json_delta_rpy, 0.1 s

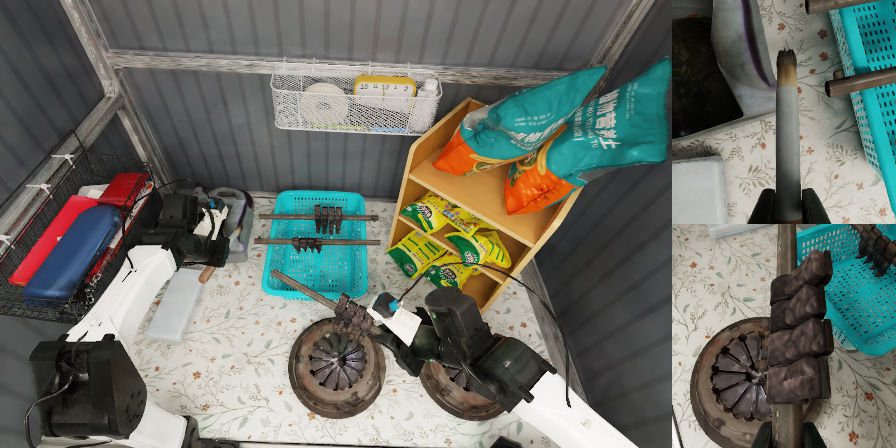R 204 -69 221, 35 66 -66, 89 -45 2, 16. L 404 308 175, 53 -11 -84, -16 -99 3, 15. Camera -47 17 871, 62 2 -78, 6 -100 2

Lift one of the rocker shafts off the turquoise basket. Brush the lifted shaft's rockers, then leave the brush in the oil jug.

{"right": {"position": {"x": -9.4, "y": 1.8, "z": -5.3}, "rotation": {"roll": -0.3, "pitch": 0.1, "yaw": 2.7}, "grip": 0.00}, "left": {"position": {"x": 7.7, "y": 8.0, "z": -2.6}, "rotation": {"roll": 1.2, "pitch": 2.0, "yaw": 1.8}, "grip": 0.00}}
